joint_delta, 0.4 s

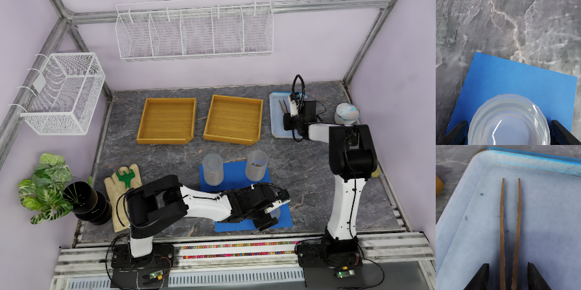R joints 3 125 76 10 -5 -4, 561 -255 19, 75 13 -64, 16 -99 0, 36. L joints -72 108 55 3 -1 1, 144 -128 19, 21 -61 -76, -95 -31 -1, 71. Camera -126 38 888, 53 2 -85, 0 -100 -2

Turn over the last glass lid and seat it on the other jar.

R494362425475459512509 L542390546353574456490
